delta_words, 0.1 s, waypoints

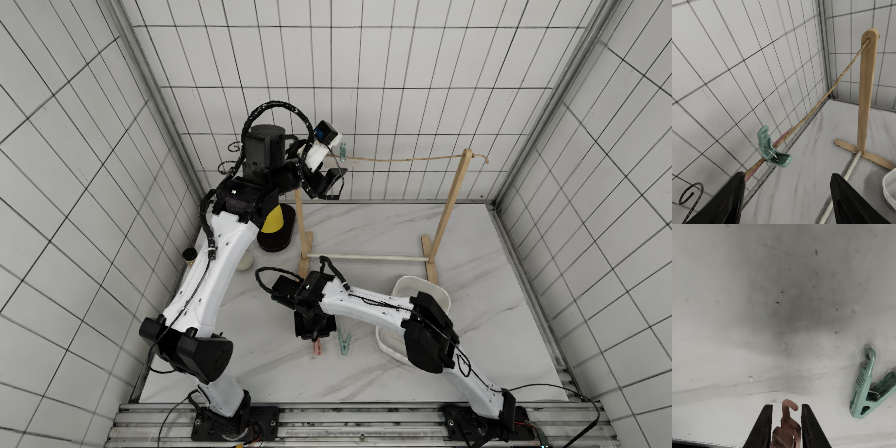R -53 841 319, -3 100 -1, 99 3 15, 19. L -5 433 543, 69 26 67, 61 30 -74, 60. Camera 896, 0 76 64, 100 0 0

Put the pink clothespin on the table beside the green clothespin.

R left 2 down 30 near 5 cw 1 tipright 1 close 1 L up 2 near 2 tipaway 0 open 1
